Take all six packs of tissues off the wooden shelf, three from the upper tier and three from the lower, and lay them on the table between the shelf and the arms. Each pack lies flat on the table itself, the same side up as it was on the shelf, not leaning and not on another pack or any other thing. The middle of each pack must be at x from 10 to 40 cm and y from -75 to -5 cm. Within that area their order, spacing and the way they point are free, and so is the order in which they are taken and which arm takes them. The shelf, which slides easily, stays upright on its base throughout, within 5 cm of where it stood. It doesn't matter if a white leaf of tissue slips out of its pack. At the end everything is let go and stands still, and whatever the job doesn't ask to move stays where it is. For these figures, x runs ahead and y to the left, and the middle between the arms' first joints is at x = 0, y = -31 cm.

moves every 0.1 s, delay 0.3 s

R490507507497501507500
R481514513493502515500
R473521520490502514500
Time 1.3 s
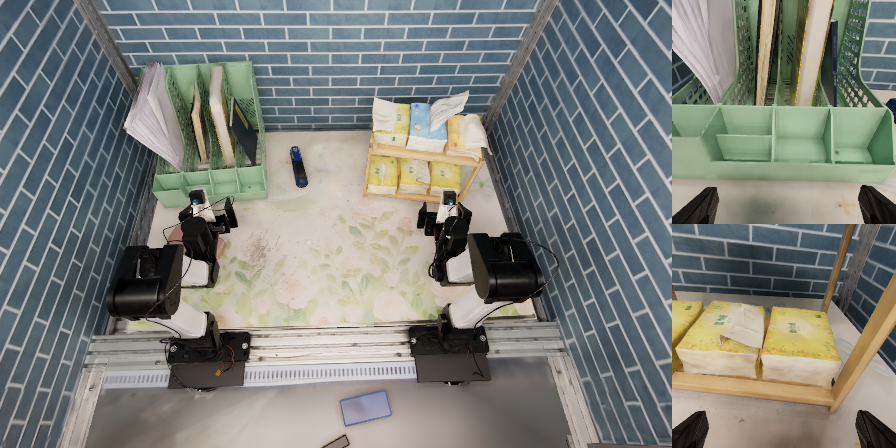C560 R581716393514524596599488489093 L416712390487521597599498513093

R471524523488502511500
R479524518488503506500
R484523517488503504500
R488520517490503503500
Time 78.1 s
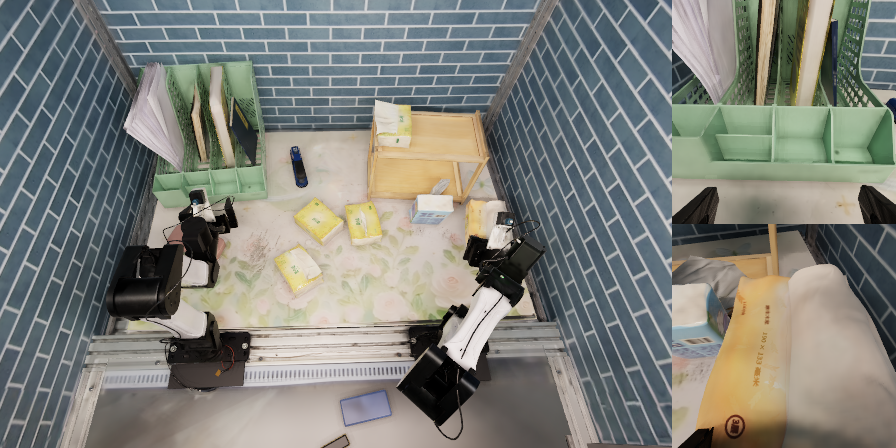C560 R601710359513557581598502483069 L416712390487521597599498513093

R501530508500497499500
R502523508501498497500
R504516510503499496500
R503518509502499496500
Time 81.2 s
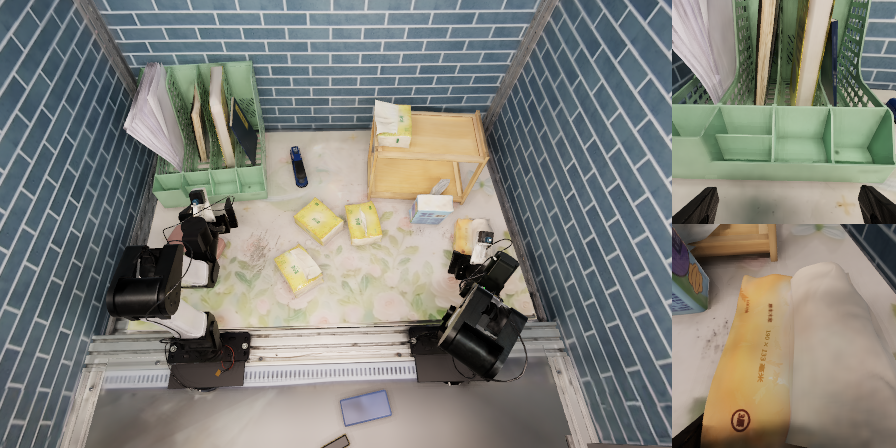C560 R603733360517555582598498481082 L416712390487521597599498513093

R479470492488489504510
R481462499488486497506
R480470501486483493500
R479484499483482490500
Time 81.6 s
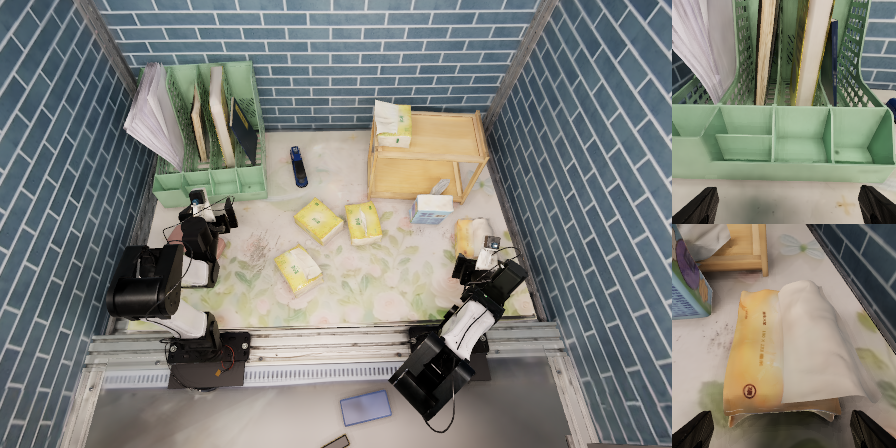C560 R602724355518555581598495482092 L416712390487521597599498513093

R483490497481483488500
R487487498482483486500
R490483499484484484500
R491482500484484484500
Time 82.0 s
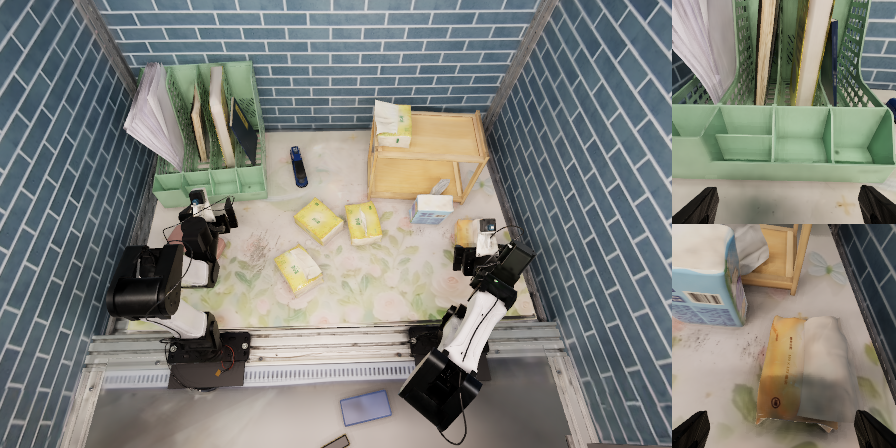C560 R596714358508563577599485502092 L416712390487521597599498513093

R491482500485483483500
R492483501485483483500
R492484502485483483500
R491484503485482484494
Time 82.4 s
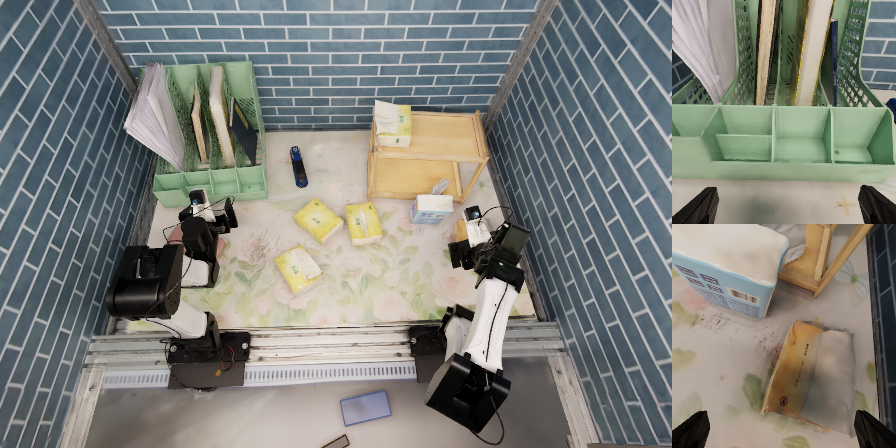C560 R591708360504572569593472523092 L416712390487521597599498513093

R490484505486482484494
R490486506487481485490
R489487507487480485493
R489489509487480486500
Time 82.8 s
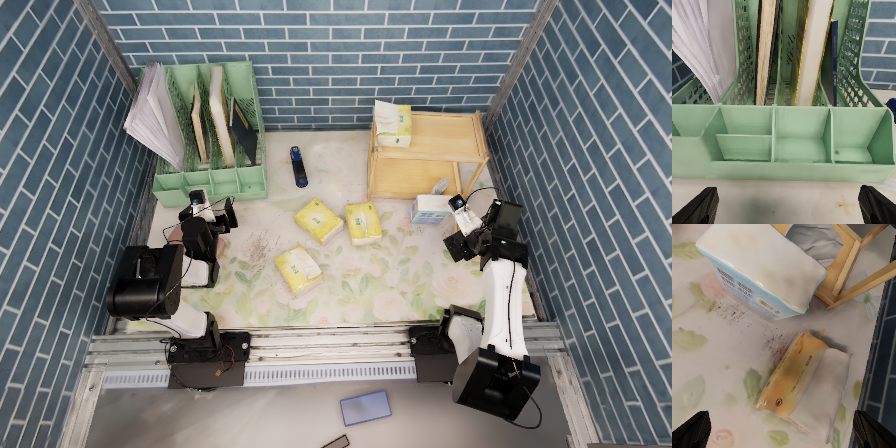C560 R586703363503580561582463544087 L416712390487521597599498513093

R488489511488479487500
R488490512489478488500
R487491513489477488500
R486493514489476488500
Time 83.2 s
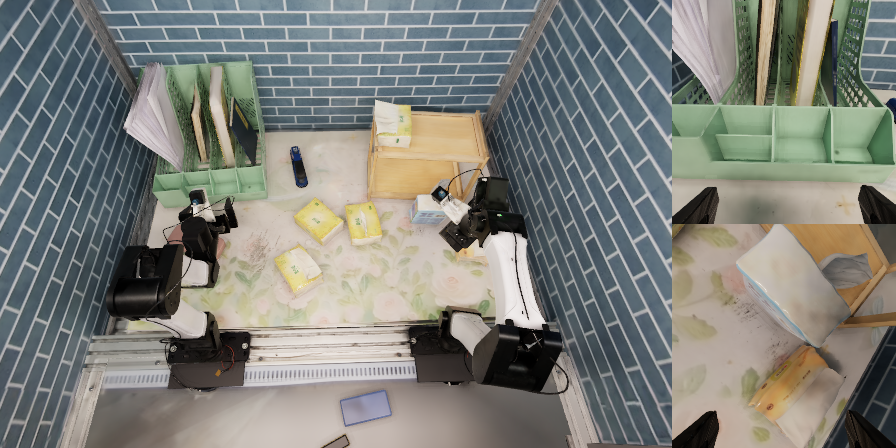C560 R581700368501586551566461565080 L416712390487521597599498513093

R486493514488476489500
R486493514488476489500
R487493514488476489500
R487497513488477490500
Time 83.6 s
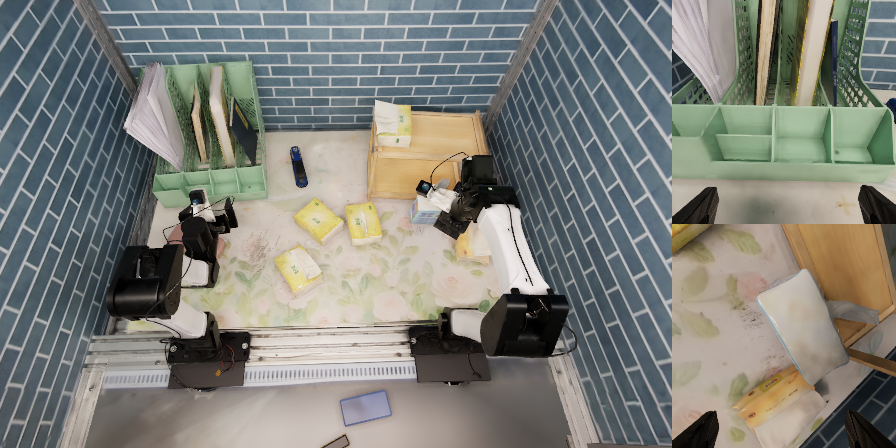C560 R575698375500590543545462581080 L416712390487521597599498513093

R489501510488479491500
R492503506489482492500
R495505503490486494500
R497505501492489495500
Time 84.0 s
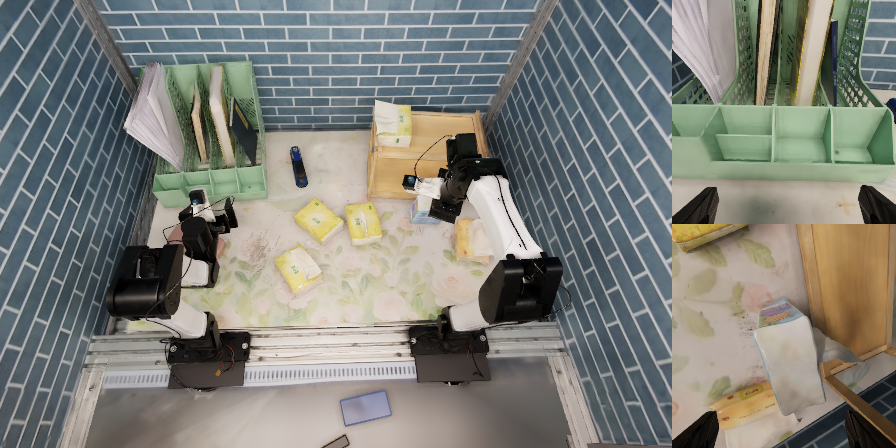C560 R570697383499594535523466591080 L416712390487521597599498513093

R499506500493491496500
R499506500493493497500
R499505500493493497500
R498504501494494498500
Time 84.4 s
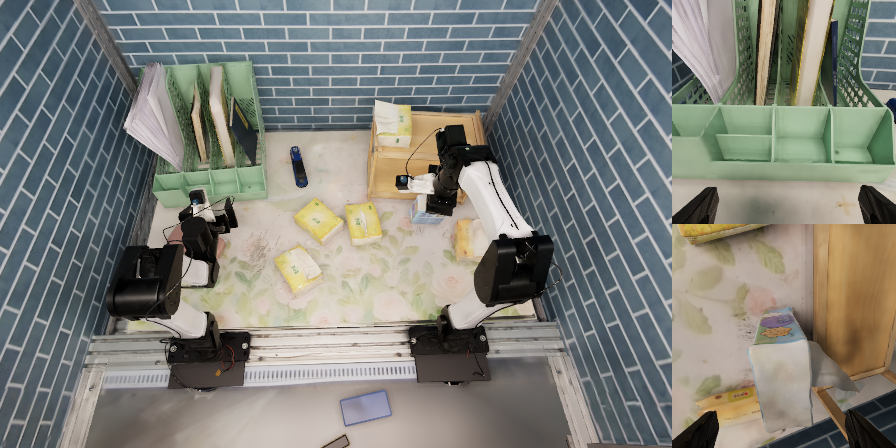C560 R568699385500596529511471595080 L416712390487521597599498513093

R498504500494494498500
R499503498495495498500
R500501497495496498500
R500500496496496499500
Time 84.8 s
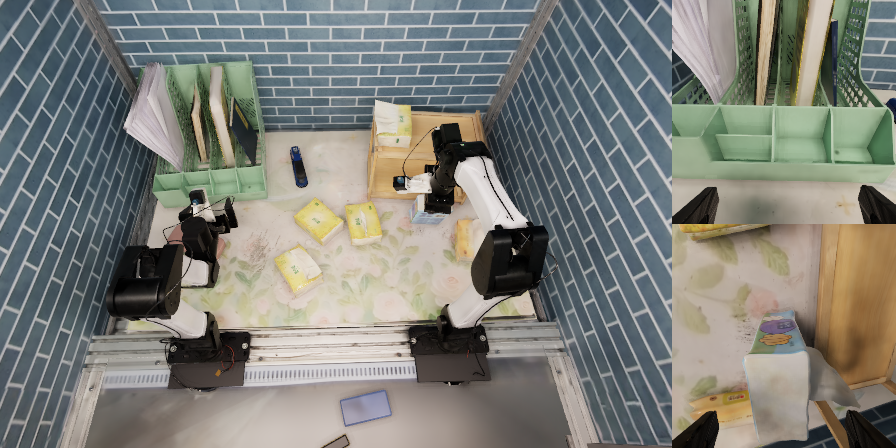C560 R567701387500596526507474596080 L416712390487521597599498513093

R501499496496497499500
R501499495496497499500
R501499495496497499500
R501500495497498499500
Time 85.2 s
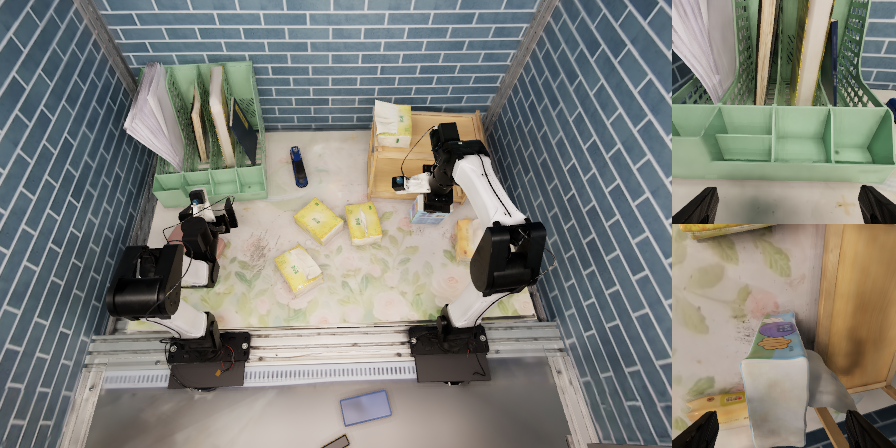C560 R567702388500597526505474597080 L416712390487521597599498513093

R501501496
R501501497
hold
hold
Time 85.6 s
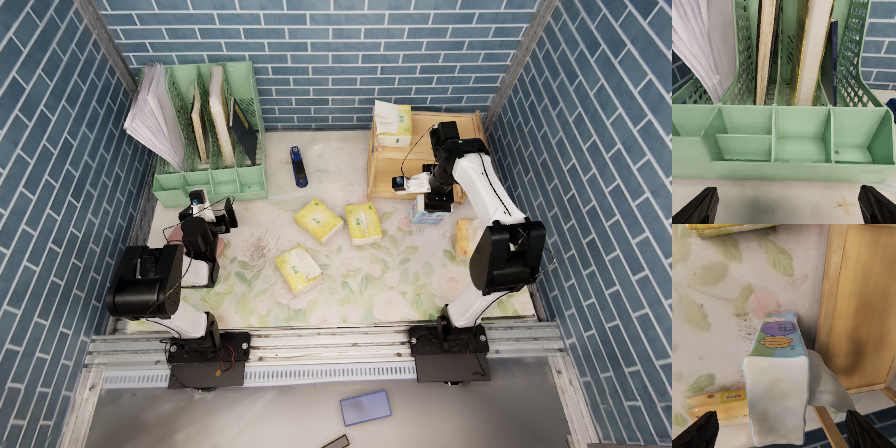C560 R567702387501597524503476597080 L416712390487521597599498513093

hold
hold
R500509503
R500517505
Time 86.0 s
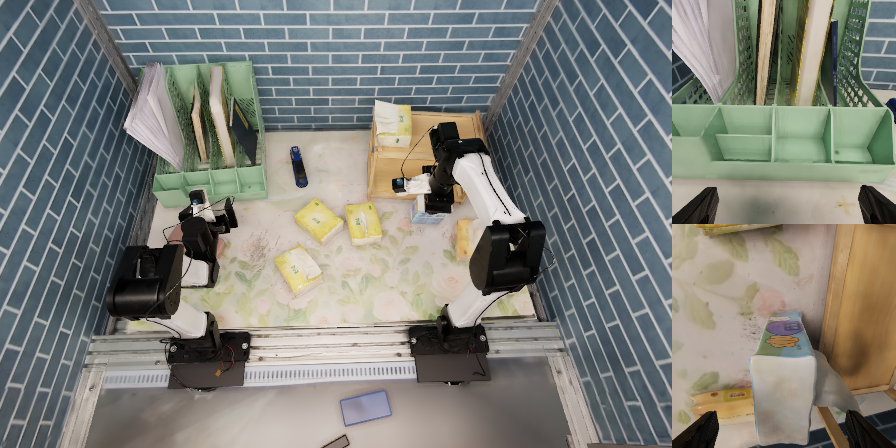C560 R567702386501597523503477597080 L416712390487521597599498513093

R501526506
R501532506
R501533508
R501529509
R501521508
R500513506502500500495
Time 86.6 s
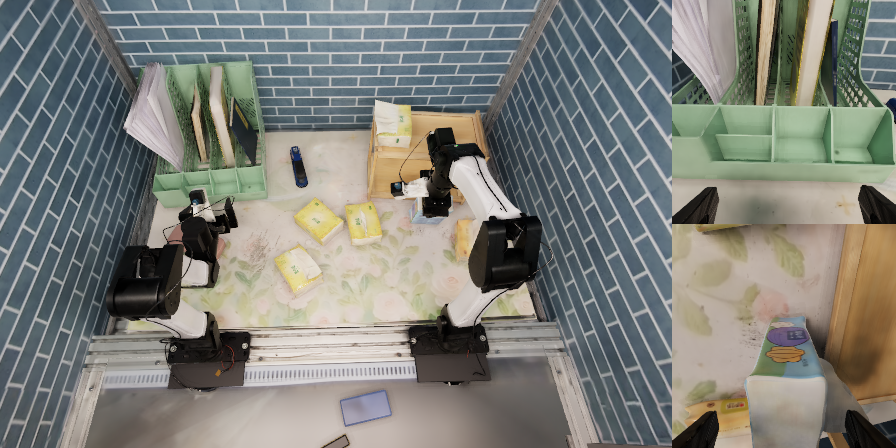C560 R567710387501598521502479598080 L416712390487521597599498513093

R500507504502500500495
R501506501501500500492
R501506499500500500492
R501506498499500500492
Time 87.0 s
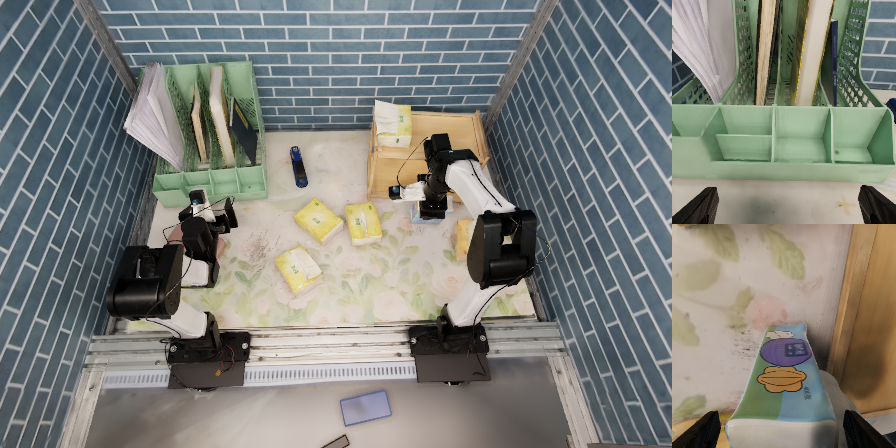C560 R567714389501597523502477597076 L416712390487521597599498513093

R501506498499500500492
R501505498499501500492
R500504498499500500492
R500502500500500500492
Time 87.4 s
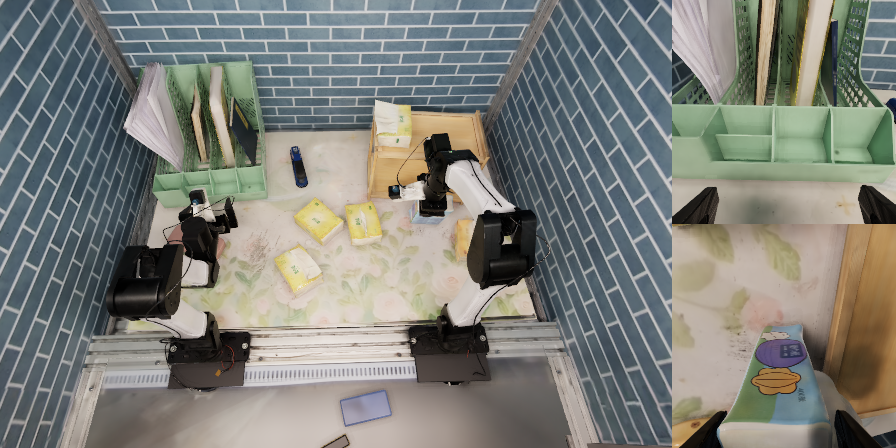C560 R567714390501597523502477597065 L416712390487521597599498513093

R500501500500500500492
R500500500500500500492
R500500500500500500492
R500500500500500500492
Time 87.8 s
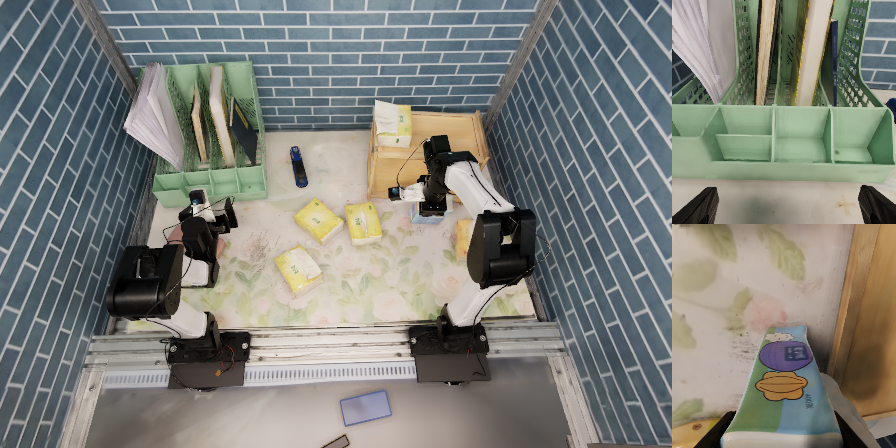C560 R567715389501597522502478597053 L416712390487521597599498513093

R500500500500500500492
R500500500500500500492
R500500500500500500492
R500500500500500500492
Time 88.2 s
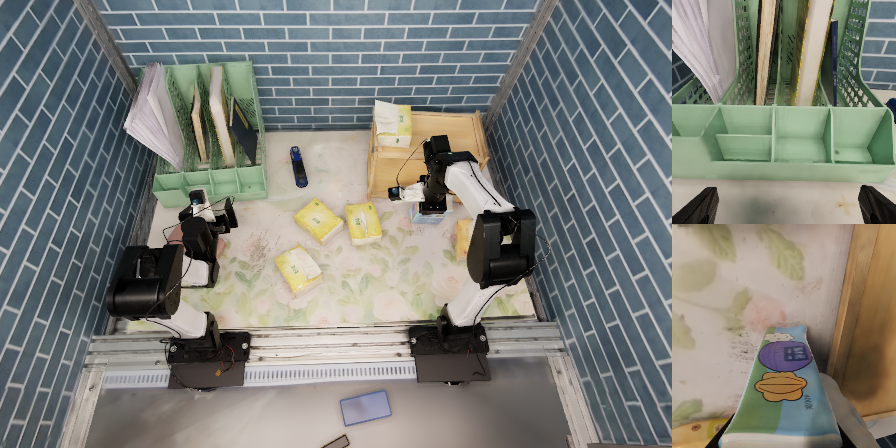C560 R567715389501597522502478597045 L416712390487521597599498513093

R500500500500500500492
R500500500500500500495
R500500500500500500506
R498491491506500500500
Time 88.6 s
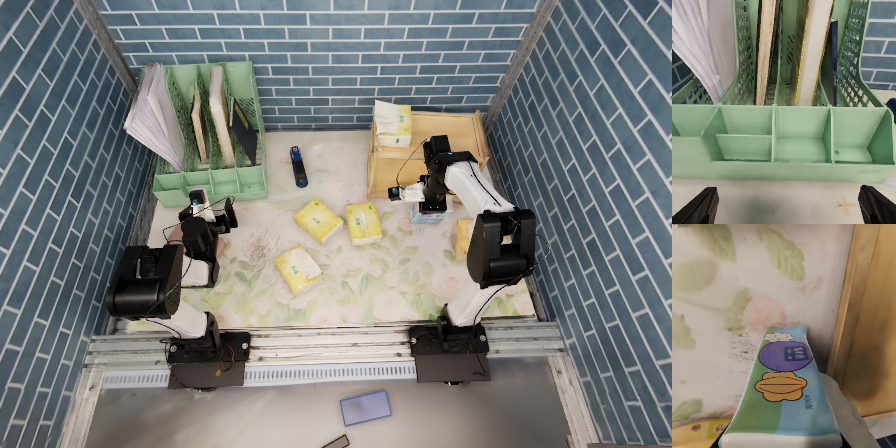C560 R567715389501597522502478597042 L416712390487521597599498513093

R497482483512500500500
R498482484511501500500
R498482493509501500500
R497485506507501500500
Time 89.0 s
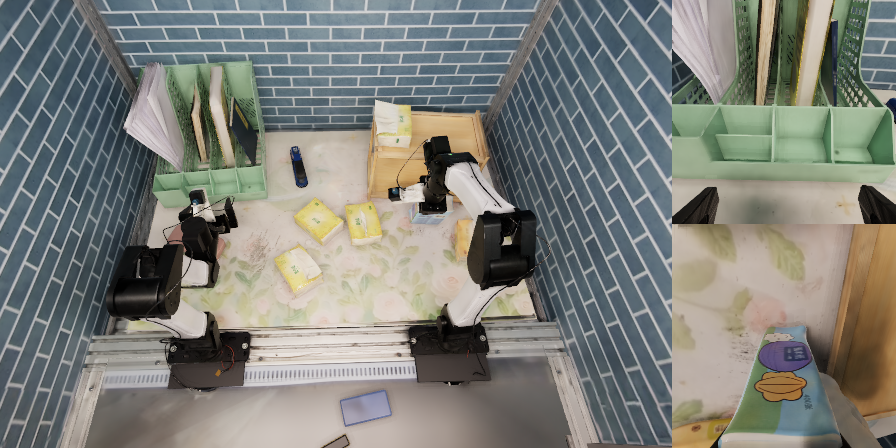C560 R567715387501597525502475597042 L416712390487521597599498513093

R498490506505502500500
R498491505505502500500
R498491505505502501500
R499491504504501501500
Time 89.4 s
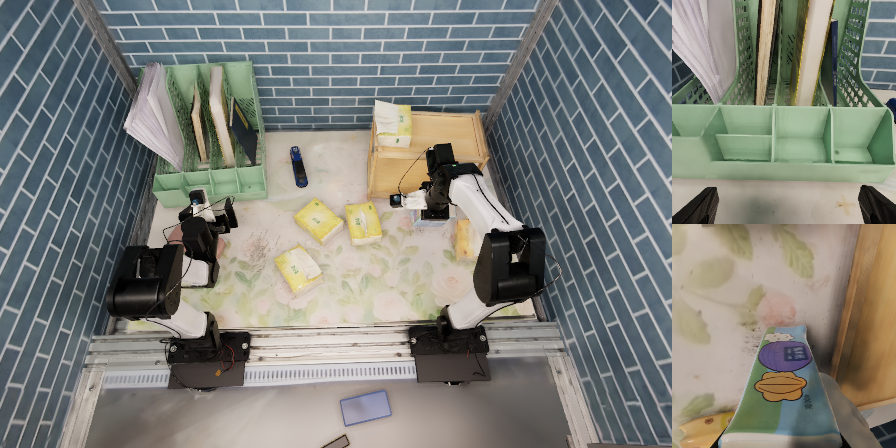C560 R567713384501596529501471596042 L416712390487521597599498513093

R499492503503501501500
R499493502
R499495502
R500496502
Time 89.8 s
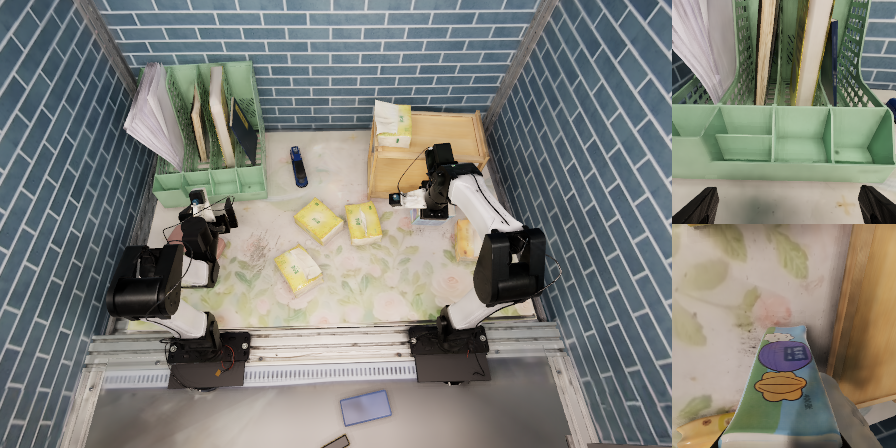C560 R567712385501595531502469595042 L416712390487521597599498513093

R500497501
R500497502
R499497502
R499498501
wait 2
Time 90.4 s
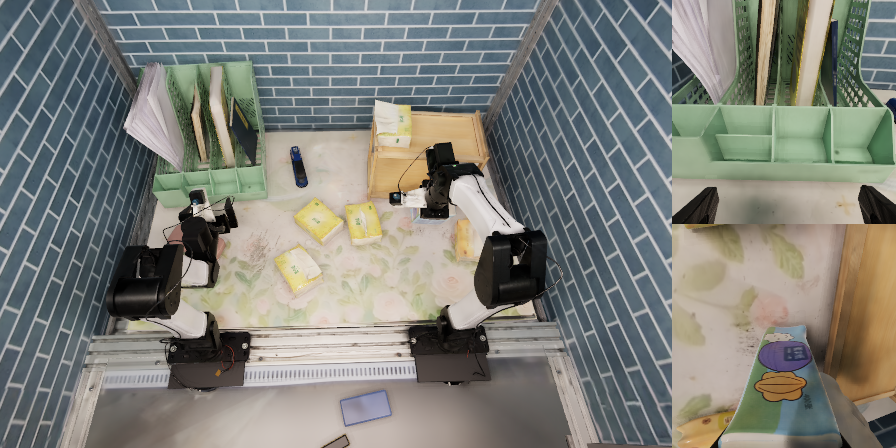C560 R567711385501595532503468595042 L416712390487521597599498513093

hold
R498498500505499499500
R496496501510499499500
R495495502515499499500
R496497502516500499500
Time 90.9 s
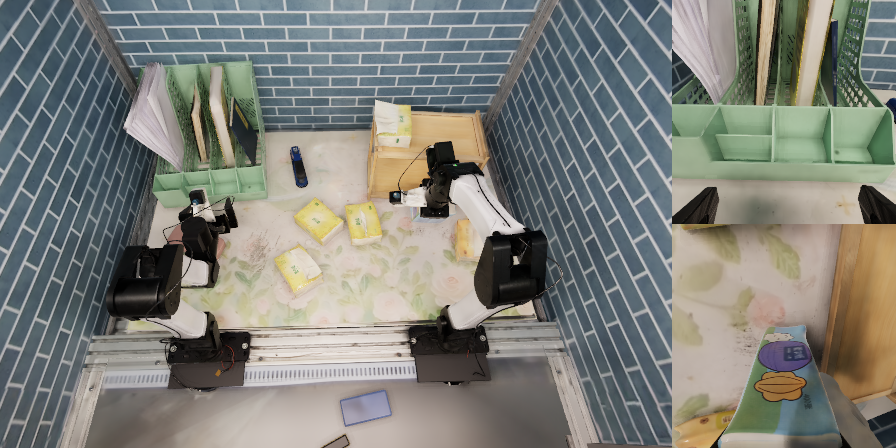C560 R567710385501594533503467594042 L416712390487521597599498513093

R495500501519500499500
R493501498523499499500
R492502496526499499500
R492500498528499500500
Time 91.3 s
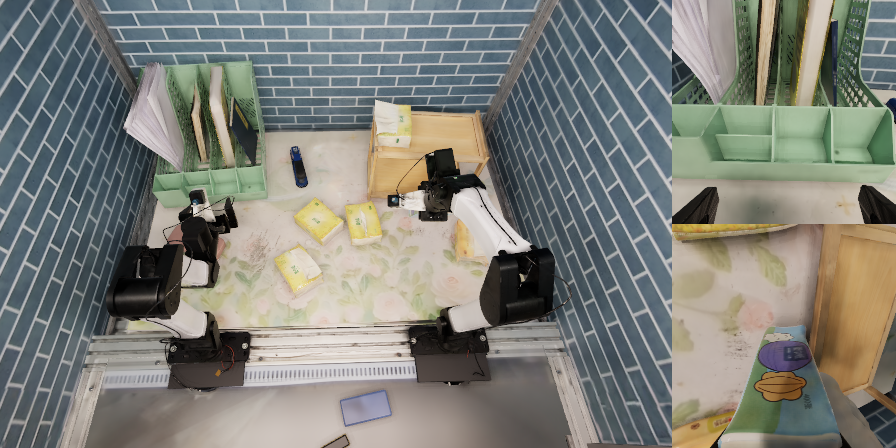C560 R564708384500588547501453588042 L416712390487521597599498513093

R493500504529500501500
R493501506529500501500
R493502507528500501500
R493501508527499502500
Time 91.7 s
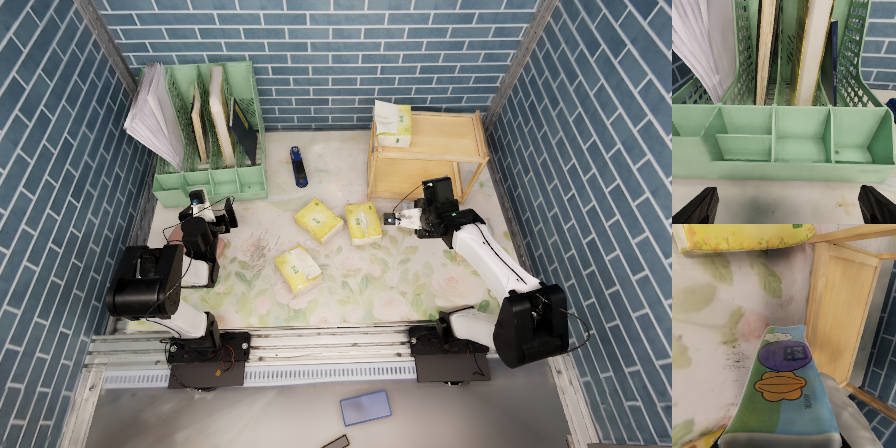C560 R561711378497575566497434575042 L416712390487521597599498513093

R495498509527500503500
R496496510527500503500
R497497509525499502500
R497499508524499502500
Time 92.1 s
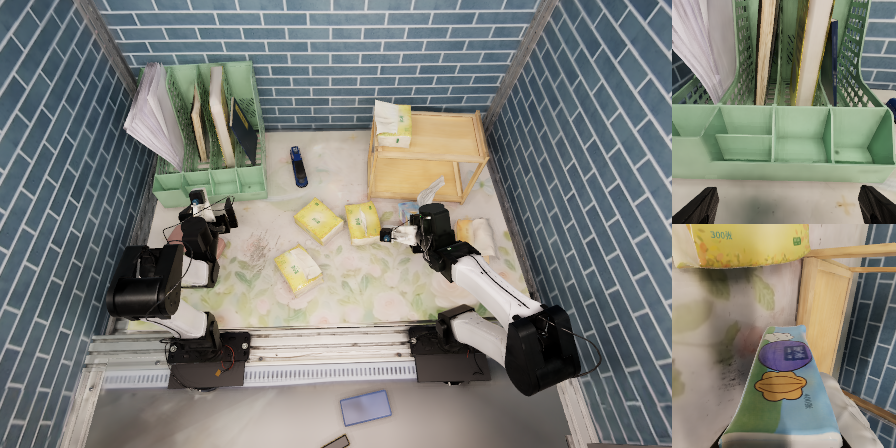C560 R558716376494561579496421561042 L416712390487521597599498513093

R499500507519500501500
R500501506515500501500
R501497506512501501500
R501496505511501501500
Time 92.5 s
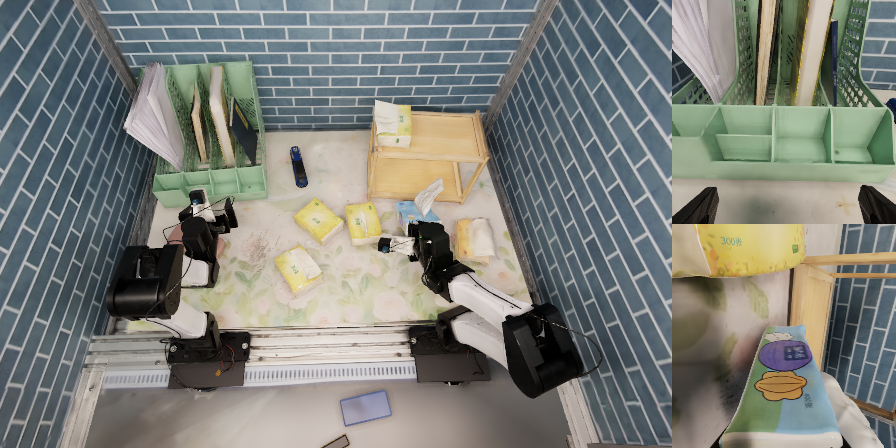C560 R557722375491548587496412548042 L416712390487521597599498513093

R502495503509501500500
R502498501506501499500
R503500501505501499500
R503504499503501499500
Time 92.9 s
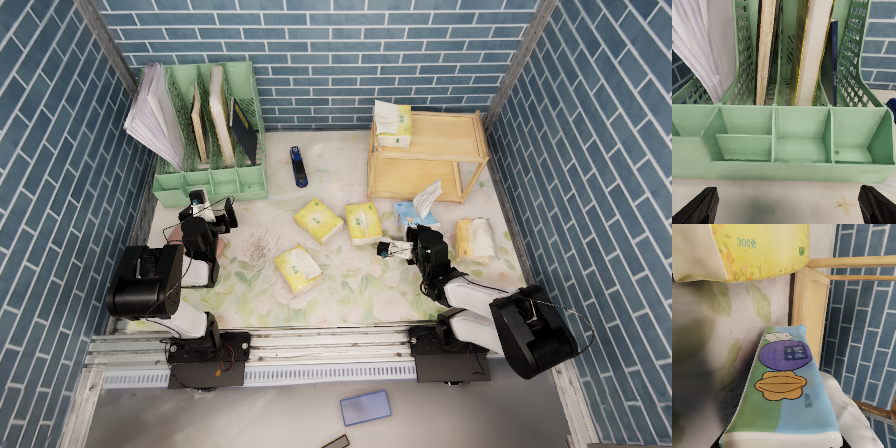C560 R557724376490543590496410543042 L416712390487521597599498513093

R504508498
R504506498502501498500
R504502499502501498540
R504502498502501499540
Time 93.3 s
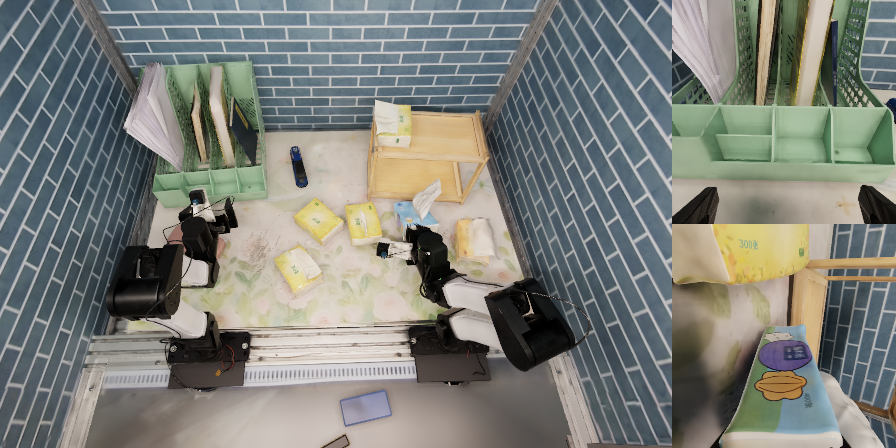C560 R557725375490543590496410542042 L416712390487521597599498513093

R504503498501501499534
R504503498501501499512
R504503497501501499506
R504503497
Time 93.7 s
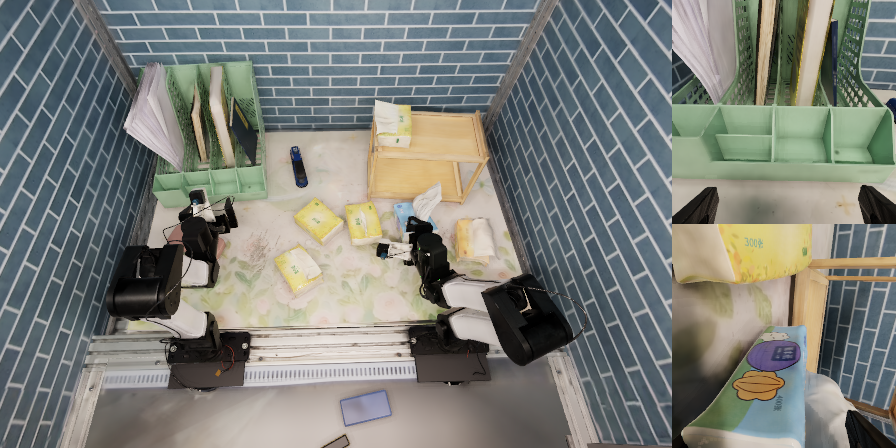C560 R557725376490541590496409541086 L417712390487521597599498513093

R504503498
R503502499
R502501500
hold
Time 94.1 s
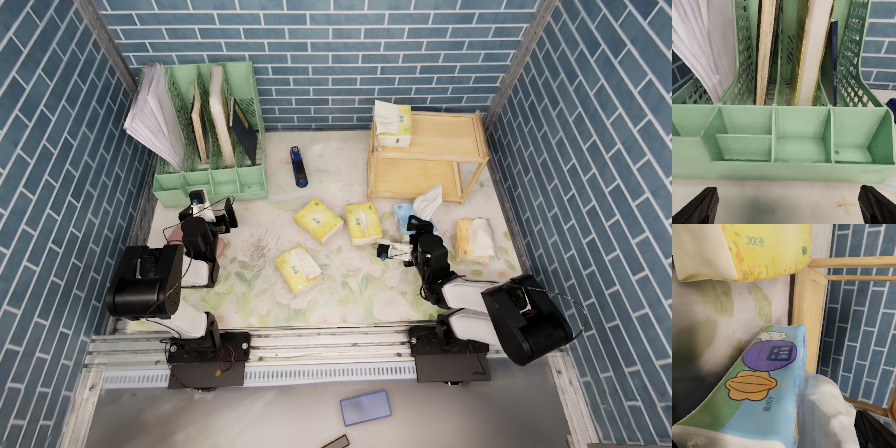C560 R557725375490541591496409541092 L417712390487521597599498513093

hold
hold
R501508497495500499500
R501515494490500498500
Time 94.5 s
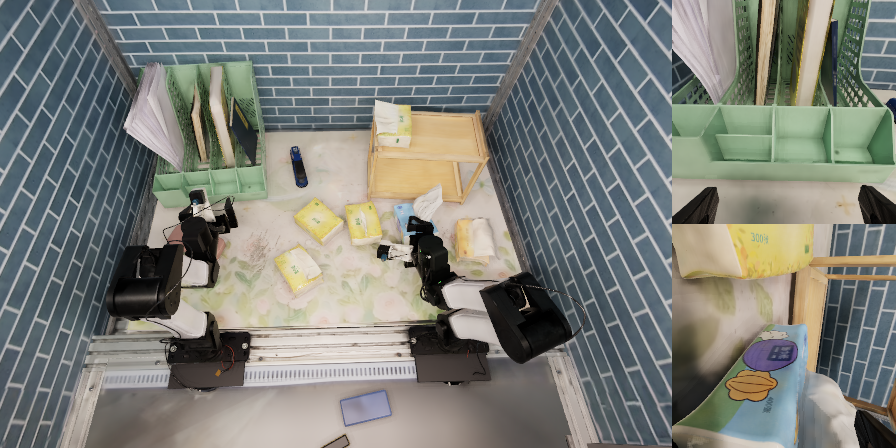C560 R558725375491540591496409540092 L417712390487521597599498513093

R501517492487500498500
R501514491486500498500
R500507491487500500500
R499505488486500501500
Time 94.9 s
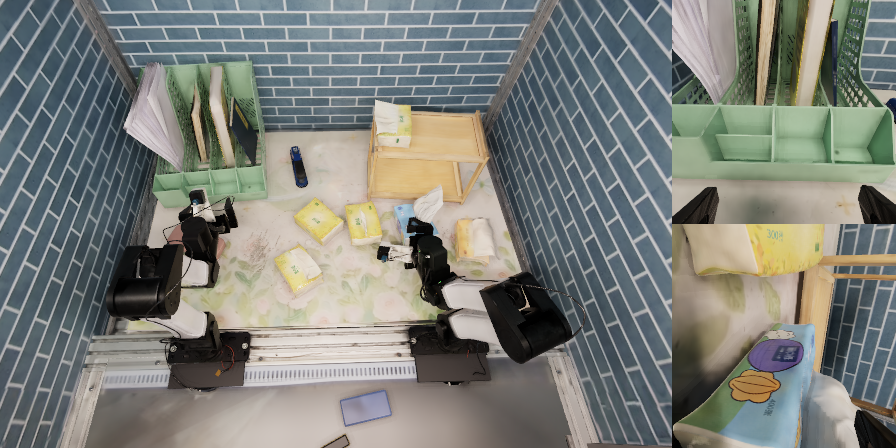C560 R558729373492546588493411546092 L417712390487521597599498513093

R500506485485501501500
R500508483485501501500
R500509484486500501500
R499505483488500501500
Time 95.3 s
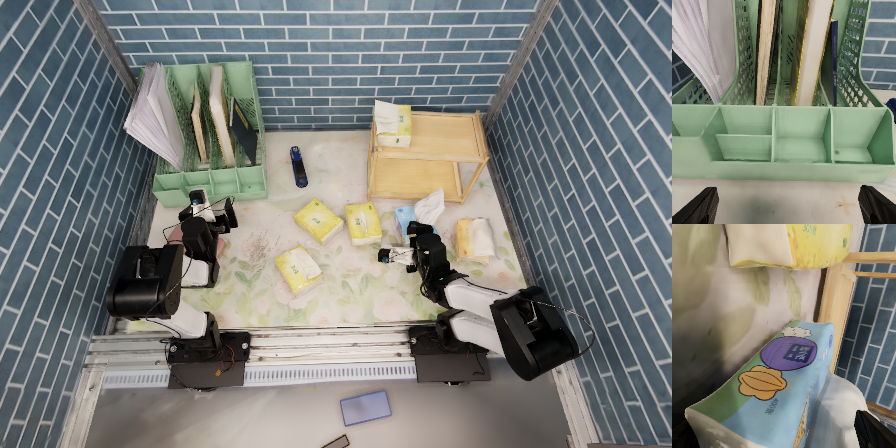C560 R559729371494554584492416553092 L417712390487521597599498513093

R497499482490499502500
R495497486492499502500
R496499490494499502500
R497503493494500502500
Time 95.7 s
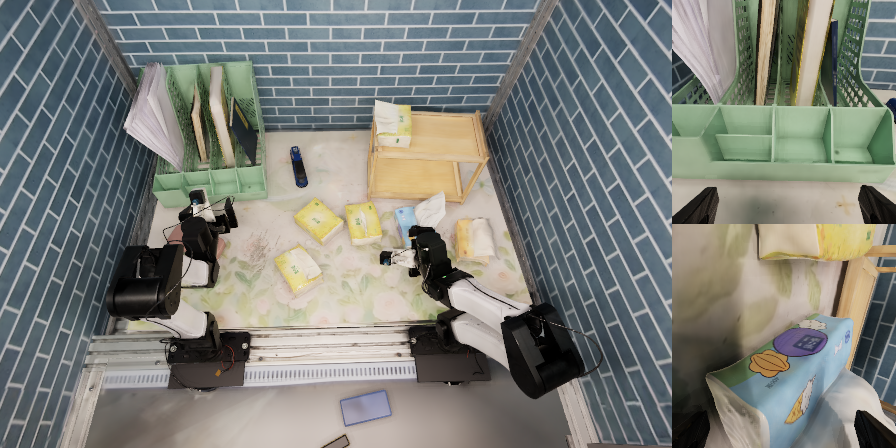C560 R560729368495561579492421560092 L417712390487521597599498513093

R498503495495500502500
R497502496496500502500
R497501497496500502500
R496499498497500502500
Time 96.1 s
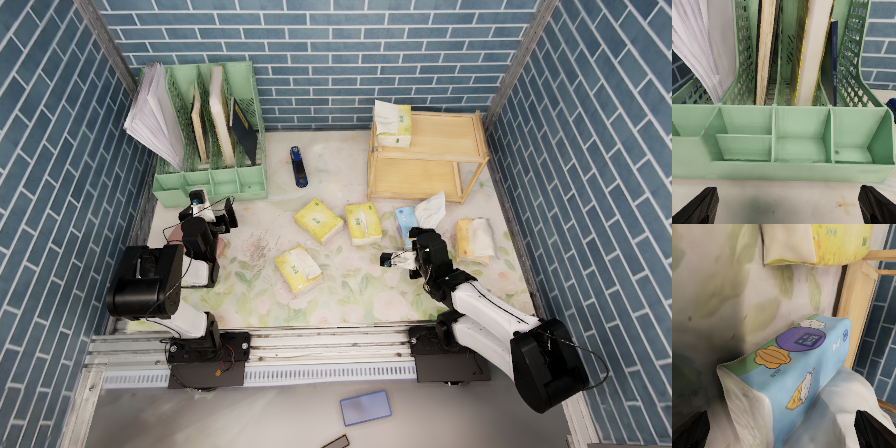C560 R560729366494562578492422562092 L417712390487521597599498513093

R496499500
R497499500
hold
hold
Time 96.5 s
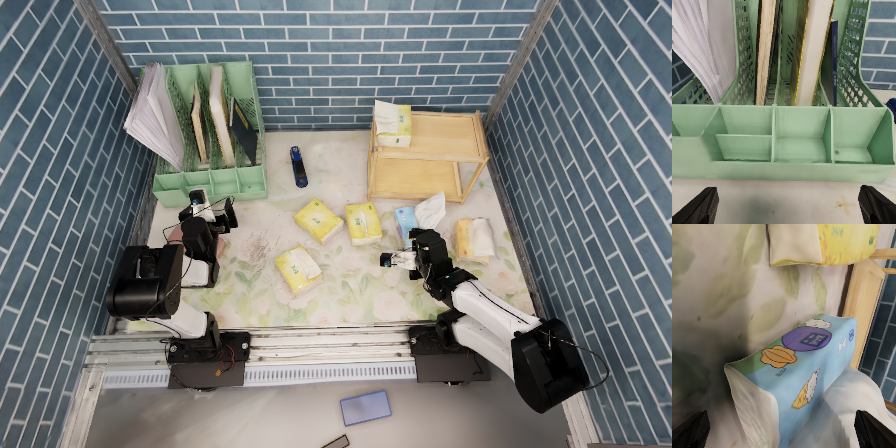C560 R559728365494564577494423564092 L417712390487521597599498513093

hold
hold
hold
hold
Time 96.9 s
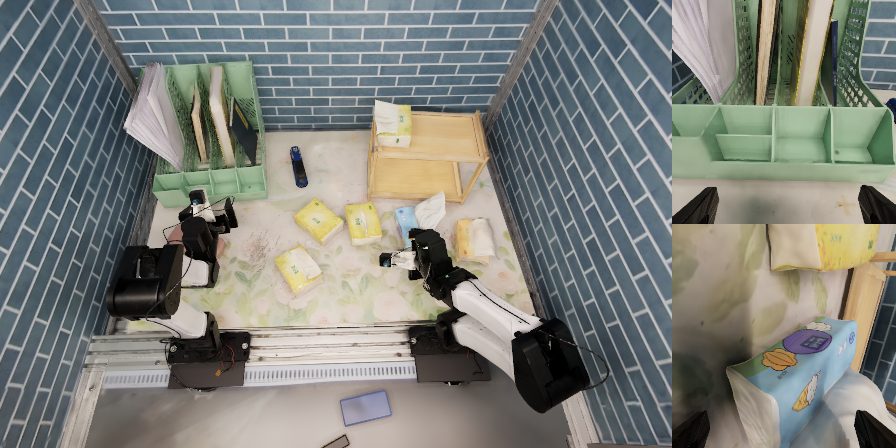C560 R559728365493565576494424564092 L417712390487521597599498513093

hold
R496480499501503505500
R493461497501507509500
R490448498501512514500
R493446497500516517500
R498462497496519517500
R501472499494521517500
R501478503494522518500
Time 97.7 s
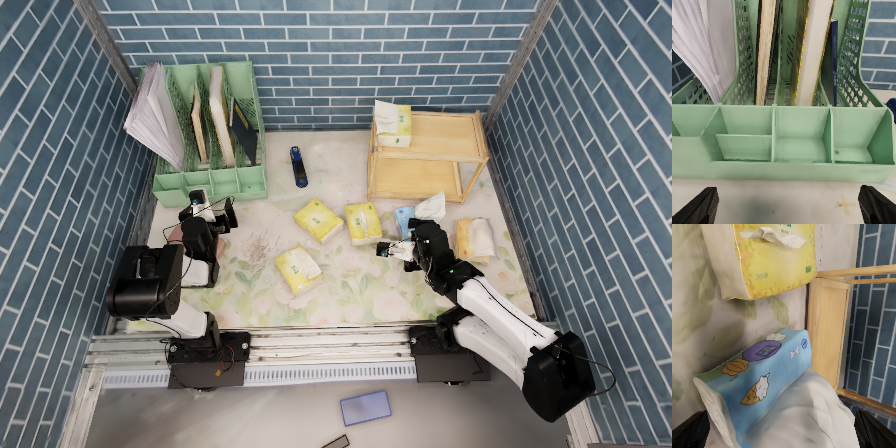C560 R553710367487558580509420559092 L417712390487521597599498513093

R500477507496522519500
R499475510498522520500
R498473512499522521500
R498474514500521521500
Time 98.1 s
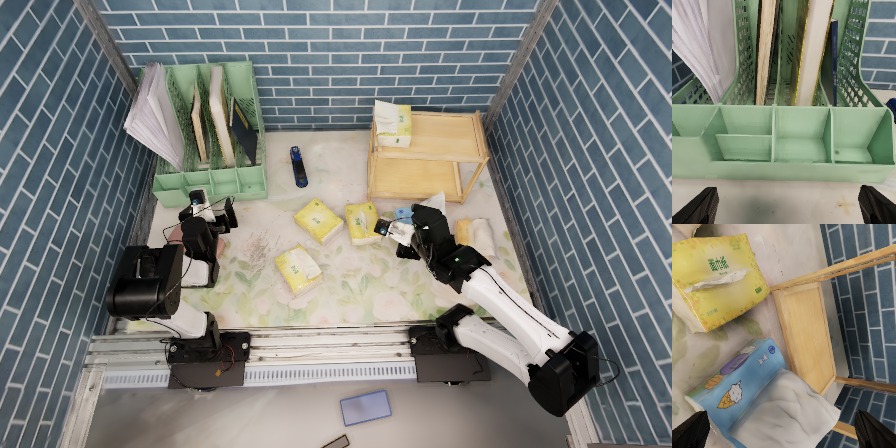C560 R550699369489560580534427559092 L417712390487521597599498513093

R498473515501521521500
R498476517501521521500
R498478520501521521500
R499481522502522521500
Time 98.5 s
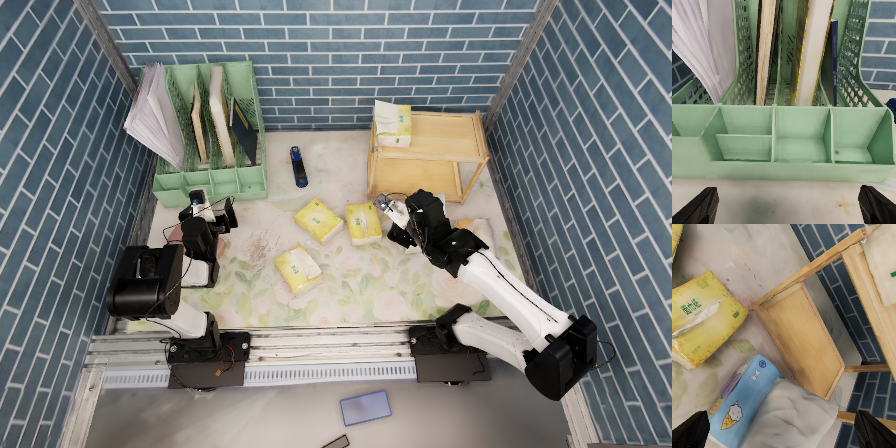C560 R547690373491559581559438552092 L417712390487521597599498513093

R499482524503522521500
R501484527503522521500
R501484530504522522500
R502484533505522522500
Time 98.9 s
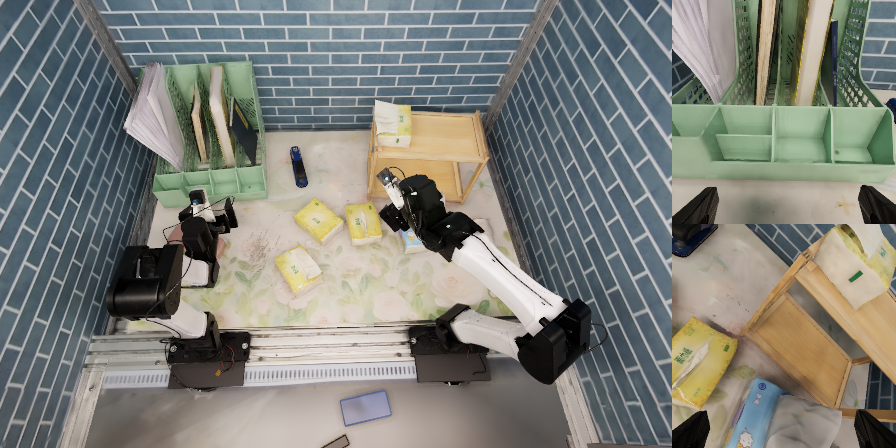C560 R544683380494558582578452540092 L417712390487521597599498513093

R503484535506523523500
R504486537507523523500
R504487539507523523500
R505490528506518516500
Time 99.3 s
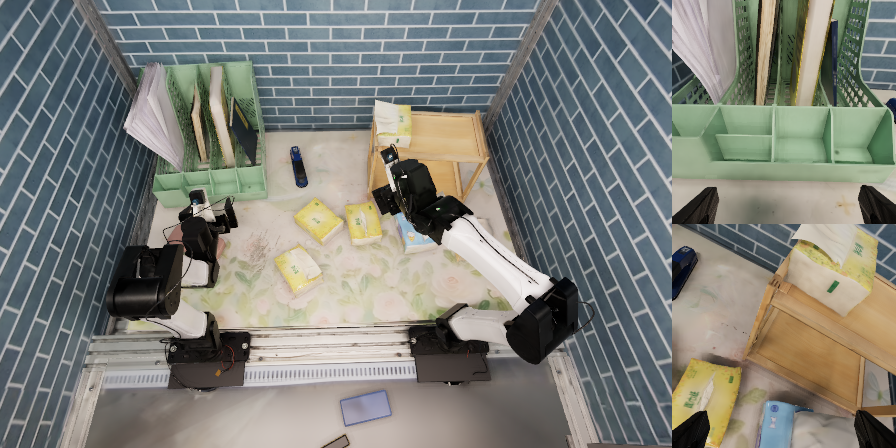C560 R542681389497557582592470524092 L417712390487521597599498513093

R505489526506517515500
R506490524506515514500
R506489526506515513500
R508493520505513509500
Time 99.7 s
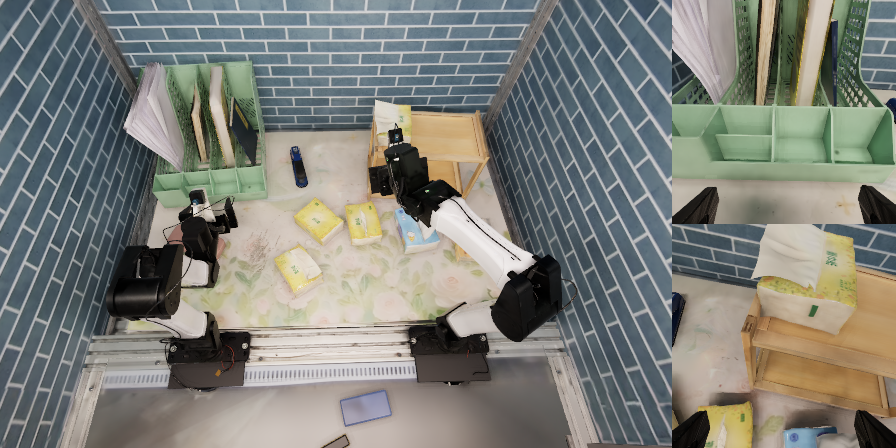C560 R540679397500555583599487508092 L417712390487521597599498513093

R508495517504509505500
R509496515504507503500
R510496516504506501500
R509497516503505500500
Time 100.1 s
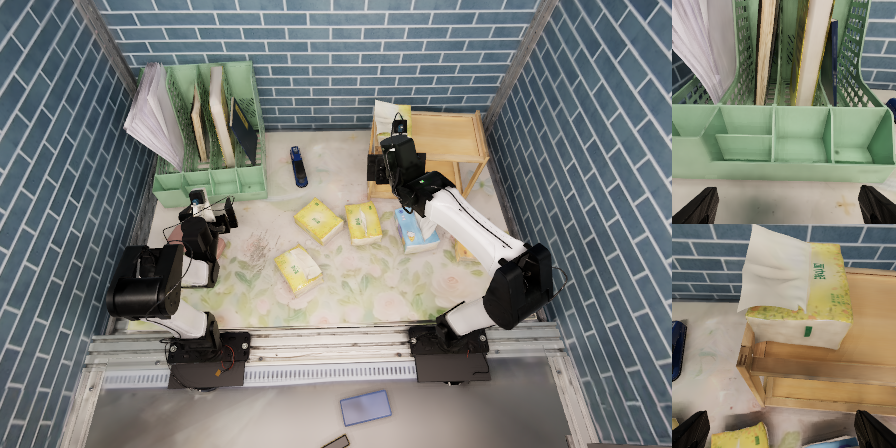C560 R540678403502554584600497499092 L417712390487521597599498513093

R507497515503504500500
R507497515503503500500
R507498514503503500500
R506497511503502500500
